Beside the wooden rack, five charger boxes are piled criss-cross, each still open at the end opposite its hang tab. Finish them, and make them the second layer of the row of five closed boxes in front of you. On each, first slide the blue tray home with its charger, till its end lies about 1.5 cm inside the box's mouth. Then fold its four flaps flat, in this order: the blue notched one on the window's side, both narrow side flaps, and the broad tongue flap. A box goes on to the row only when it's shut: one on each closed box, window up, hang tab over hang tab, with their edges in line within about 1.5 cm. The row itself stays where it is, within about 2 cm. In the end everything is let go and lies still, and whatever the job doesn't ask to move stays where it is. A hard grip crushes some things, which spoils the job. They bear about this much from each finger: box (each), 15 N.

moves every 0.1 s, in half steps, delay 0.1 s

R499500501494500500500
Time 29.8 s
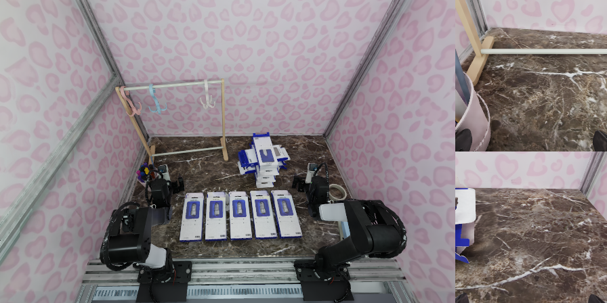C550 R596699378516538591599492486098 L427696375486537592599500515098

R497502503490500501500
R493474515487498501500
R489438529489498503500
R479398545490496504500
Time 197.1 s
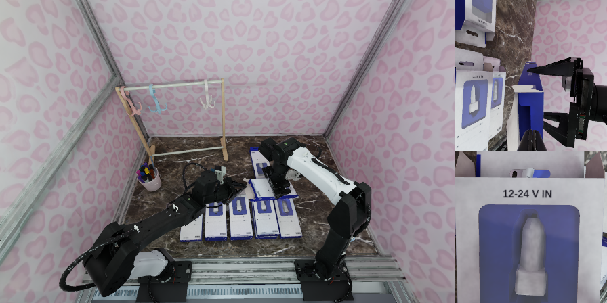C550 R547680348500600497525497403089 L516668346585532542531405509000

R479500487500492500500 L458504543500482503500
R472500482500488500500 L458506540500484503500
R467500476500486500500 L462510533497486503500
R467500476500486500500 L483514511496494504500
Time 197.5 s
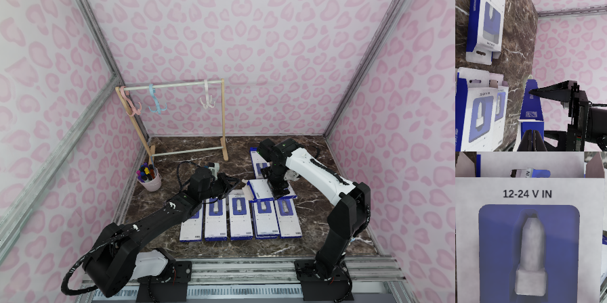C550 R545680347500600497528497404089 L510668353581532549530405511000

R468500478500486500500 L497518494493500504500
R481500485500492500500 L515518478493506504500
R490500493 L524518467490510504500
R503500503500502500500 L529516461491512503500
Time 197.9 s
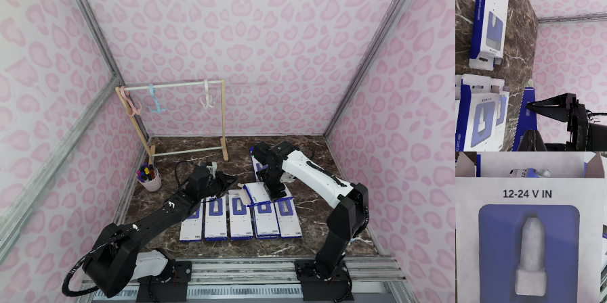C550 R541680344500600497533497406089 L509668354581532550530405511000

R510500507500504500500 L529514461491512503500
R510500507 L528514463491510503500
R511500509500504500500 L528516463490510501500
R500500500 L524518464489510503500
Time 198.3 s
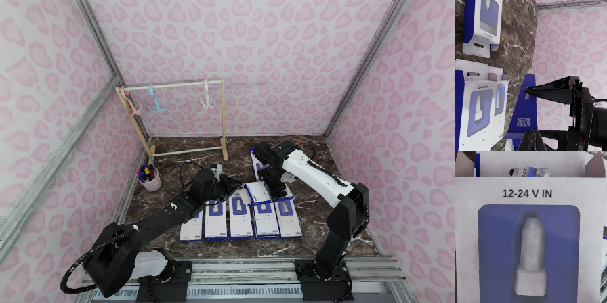C550 R542680345500600497531497405089 L514668348584532544531405510000

R490500493500496500500 L518522467487508504500
R483500488500492500500 L514522471486506505500
R481500485500492500500 L512524472484504504500
R482500487500492500500 L508520479487502504500
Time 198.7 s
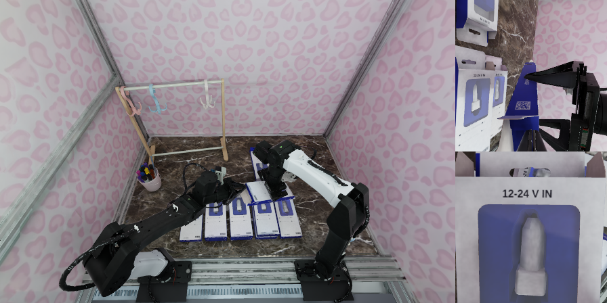C550 R542680345500600497531497405089 L517669345585533540532406510000

R489500491 L505514485489502503500
R504500504500502500500 L500508494493500501500
R518500513500508500500 L499502501497498500500
R533500524500514500500 L504498496500500497500
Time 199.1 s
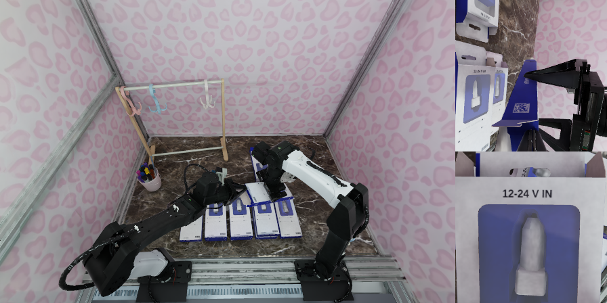C550 R541680344500600497532497405089 L517669344586534539532406510000

R549500534500520500500 L512492489502504496500
R550500532500520500500 L525492471502510496500
R545498527500518500500 L534496457499514496500
R535498519500514500500 L543500440496518498500
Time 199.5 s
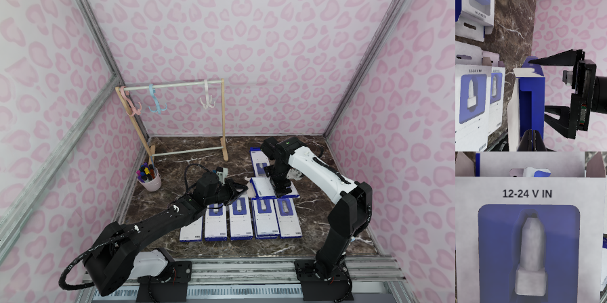C550 R549680350499600497521497402089 L519668342587532538531405508000

R528498515500510500500 L543506435494520500500
R510500505 L537510435490518501500
R494498497500498500500 L531514437489516503500
R473498487500490500500 L518518455487510504500
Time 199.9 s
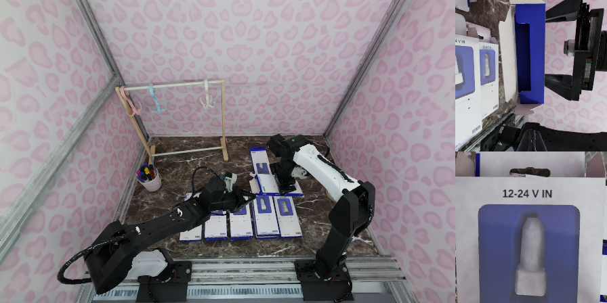C550 R553680352499600497515497401089 L525668334591531529531405505000

R462500481500484500500 L508520471486504505500
R465500481500486500500 L493518501489496505500
R476498487500490500500 L481516521491490505500
R483498491500492500500 L477516528493488504500
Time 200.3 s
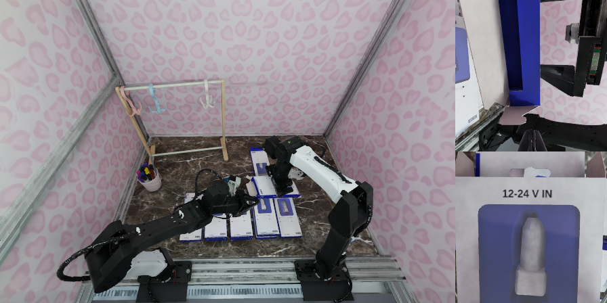C550 R550680350499600497520497402089 L528668329592532523531405505000

R482500490501492499500 L477516528493488504500
R474500484501488499500 L484520512491492505500
R469498479500486500500 L490522501490496507500
R471500478499486499500 L496524493487498507500
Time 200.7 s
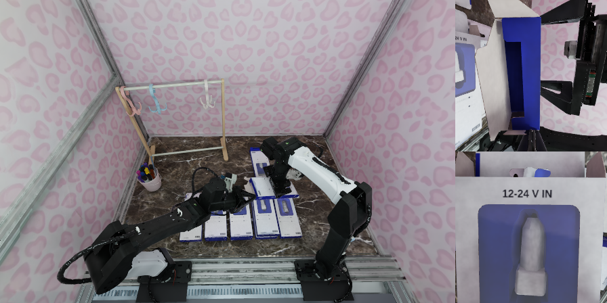C550 R547680349499600498523498403089 L525668334590532528531405507000

R472500479499486499500 L497524489487500507500
R479500484499490499500 L497520491489498505500
R486500488499492499500 L497518491491498505500
R503500500499500499500 L493510507496496504500
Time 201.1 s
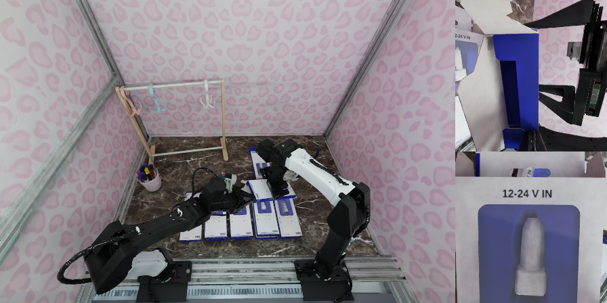C550 R544680347500600498527498404089 L525669333590533528532406508000

R515498507499506501500 L487504521500492500500
R528498515499512501500 L481496532504488499500
R538500522497514500500 L476490542507486496500
R532500516499512499500 L481490535506488497500
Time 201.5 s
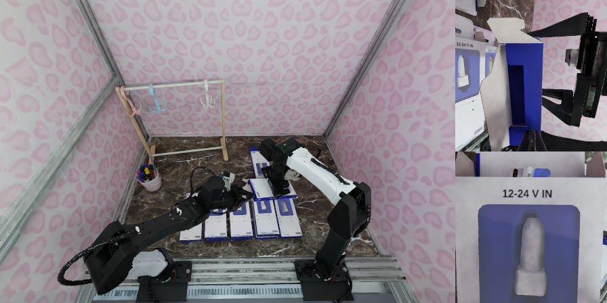C550 R546680348499600498525498403089 L523669336590533530531406509000

R520498509499506499500 L484492526506492497500
R507498502 L493496513
L497498506
hold
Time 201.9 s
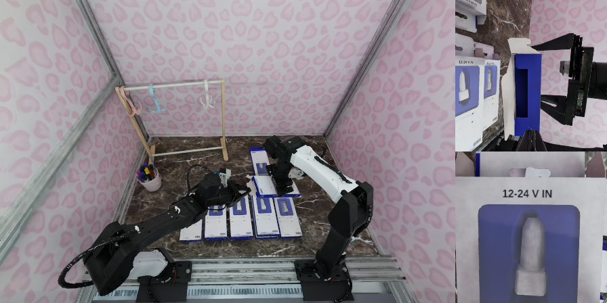C550 R550680351499600498519498402089 L521667341588530536529405508000

hold
hold
hold
hold
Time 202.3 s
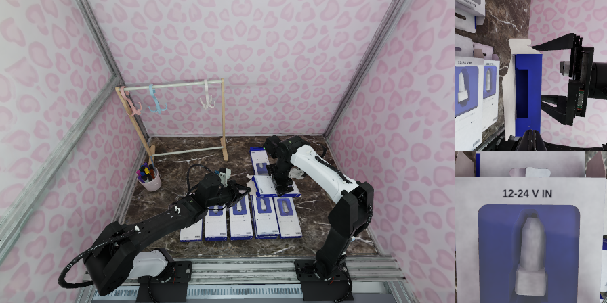C550 R550679351499600498519498402089 L521667341588530536529405507000

hold
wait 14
R489500494500496500500 L481506521500492503500
R476500487501492501500 L464510540500486506500
R468500481501488501500 L448512558501480507500
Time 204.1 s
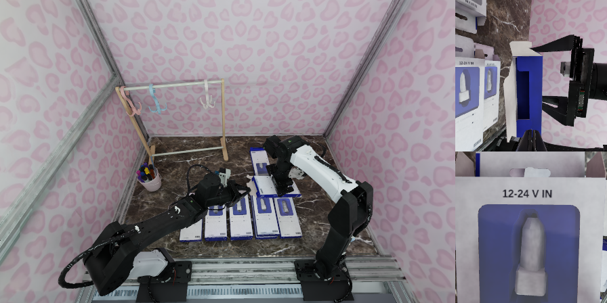C550 R550679350500600497519497402089 L520667341588530536529405507000

R461502476500484500500 L439512563501476507500
R460502475500484500500 L443514554498480507500
R462500475500484500500 L446516545497482506500
R462500475501484501500 L463520524493488507500
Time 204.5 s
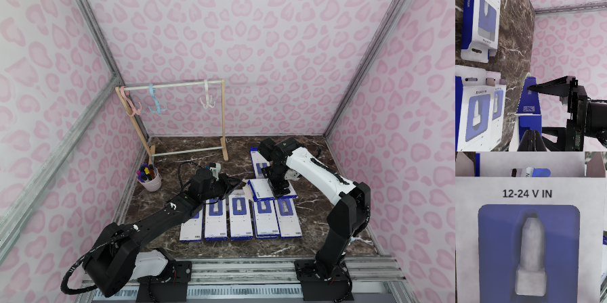C550 R545679347500600497527497404089 L511668352582530548530405509000

R463500472501484501500 L477526508491494508500
R464500474500484500500 L493526493488500508500
R467500474501486501500 L499524487488502508500
R479500484501492501500 L506520483490504507500
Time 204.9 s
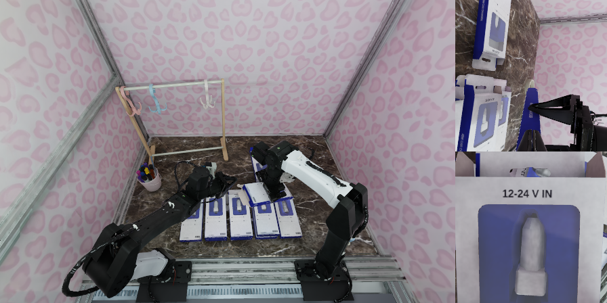C550 R540679343500600497534497406089 L508670354580533551531406512000

R489500491 L512514481493506504500
R501502501500502500500 L516506479496506501500
R507502507 L517502481497506500500
R511500509501506501500 L517500481497506500500
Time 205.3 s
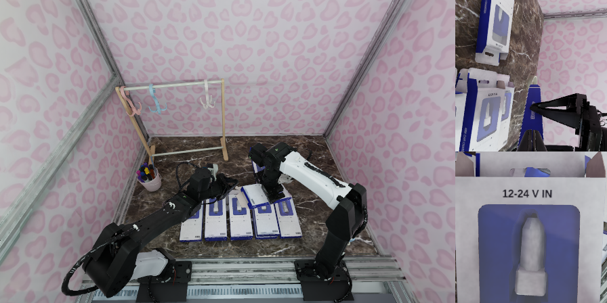C550 R539679342500600497536497407089 L509671352580535548533406513000

R515500513501508501500 L517500481496508498500
R517500515501510501500 L519498479496508498500
R515500513501508501500 L520496478497508497500
R510500510501506501500 L525496474496510498500
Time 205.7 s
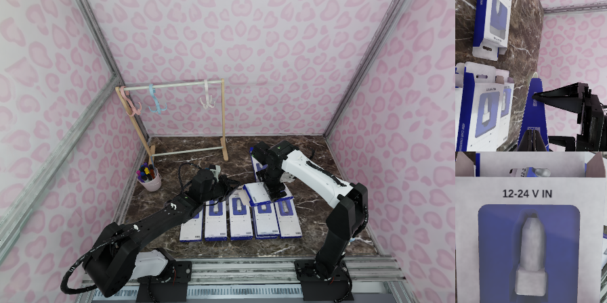C550 R541679344500600497533497406089 L511671350581535547533407512000

R507500507 L525498471494510497500
R497500500 L525500471492510497500
R490500495501498501500 L522502471492510497500
R483500491501496501500 L518502475490508498500
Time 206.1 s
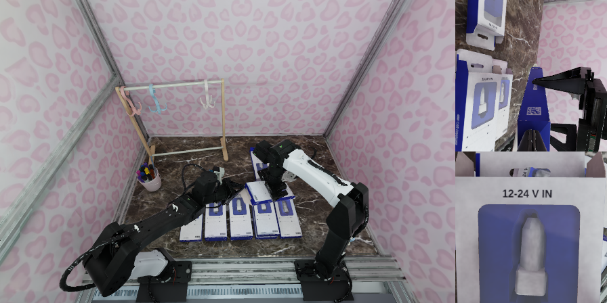C550 R542679345500600497531497405089 L515671346584535542534406511000

R481500488501494501500 L515504478490506498500
R482500490 L510502485492504500500
R487500493 L507502487493504498500
R503500506501504501500 L503494497497502497500
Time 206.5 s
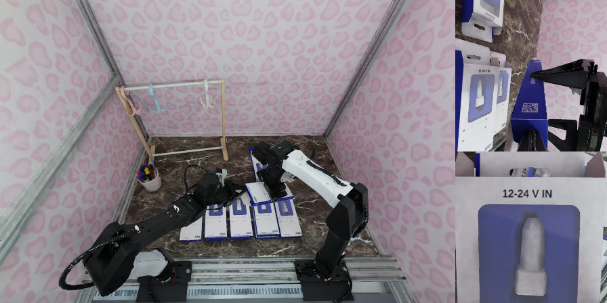C550 R541679344501600497533497406089 L517671343585535540533406511000

R515500513501510501500 L501488504502500496500
R532500525501516501500 L506480500504502493500
R547500535501522501500 L513474496505504490500
R544500532501522501500 L520476486505508490500
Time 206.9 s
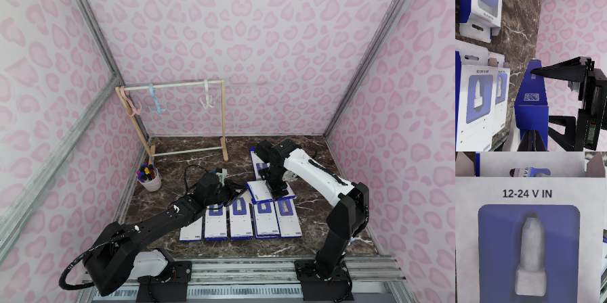C550 R543679346501600497530497405089 L517670344585534540533406511000

R538500525501518501500 L522480479503510492500
R517500512501510501500 L517486481500508494500
R506500506 L512492486499506496500
L507494493
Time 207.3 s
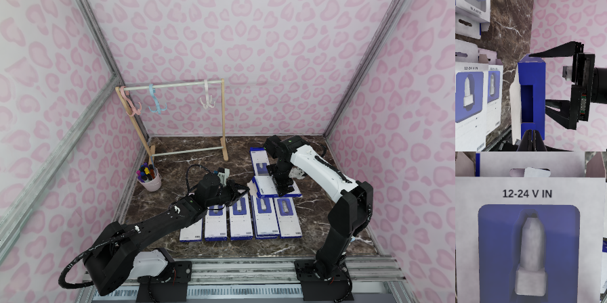C550 R551679350500600497519497402089 L519668342587531538531405507000

L504494496
L504496496
L503496494
L504496496
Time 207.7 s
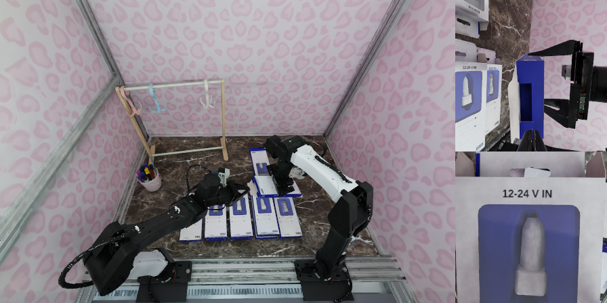C550 R551679351500600497519497402089 L520668342587530538530405507000

L503498497
L503498497
hold
hold
